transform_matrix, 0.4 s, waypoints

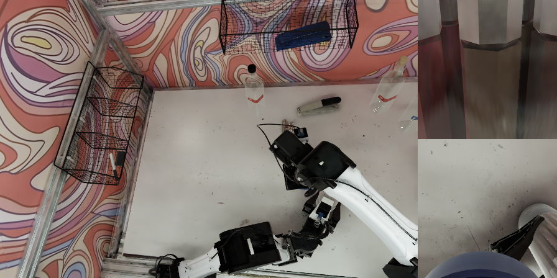R 275 -58 256, 27 2 -96, 14 -99 2, 63. L 272 -144 82, 89 -46 -1, -46 -89 -1, 60. Camera -7 2 1064, 43 23 -88, 10 -97 -21
right matrix: 0.953 0.141 0.269 0.275 0.141 -0.990 0.020 -0.058 0.269 0.019 -0.963 0.256; gripper: 0.063
left matrix: 0.002 -0.459 0.888 0.272 -0.016 -0.888 -0.459 -0.144 1.000 -0.013 -0.010 0.082; gripper: 0.060

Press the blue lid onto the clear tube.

right matrix: 0.949 0.158 0.274 0.248 0.154 -0.987 0.037 -0.112 0.276 0.007 -0.961 0.266; gripper: 0.048
left matrix: 0.034 -0.453 0.891 0.271 -0.110 -0.887 -0.448 -0.137 0.993 -0.083 -0.080 0.053; gripper: 0.045
